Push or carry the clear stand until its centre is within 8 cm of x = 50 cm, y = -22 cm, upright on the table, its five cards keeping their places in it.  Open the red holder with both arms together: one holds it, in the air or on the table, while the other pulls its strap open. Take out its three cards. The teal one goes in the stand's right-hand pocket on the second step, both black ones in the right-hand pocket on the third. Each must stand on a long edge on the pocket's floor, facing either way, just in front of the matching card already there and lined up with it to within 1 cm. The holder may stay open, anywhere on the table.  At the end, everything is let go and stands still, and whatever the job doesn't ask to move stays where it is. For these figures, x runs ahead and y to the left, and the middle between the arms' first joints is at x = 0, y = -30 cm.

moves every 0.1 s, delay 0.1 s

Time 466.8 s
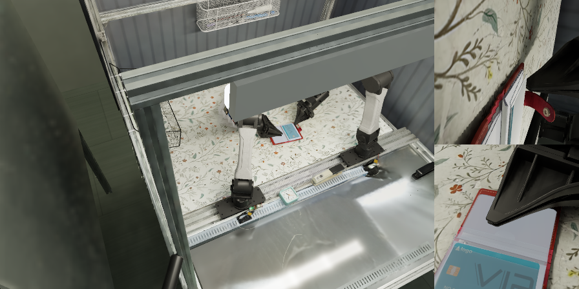C553 R593787501428553455447500585000 L577783484594532513530406516008

R496500491 L499514497497498505500
R495500489500496500500 L499514497497498505500
R494500487500495500500 L499514497497498505500
R494500487500495500500 L499514497497498505500
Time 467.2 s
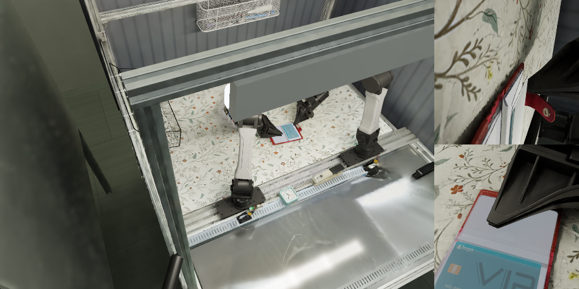C553 R593787500429553455446500584000 L577783484594532513530406516008

R494500487499496500500 L499514497497498505500
R495500487499496500500 L499514497497498505500
R495500487499496500500 L499514497497498505500
R495500487499497500500 L499514497497498505500
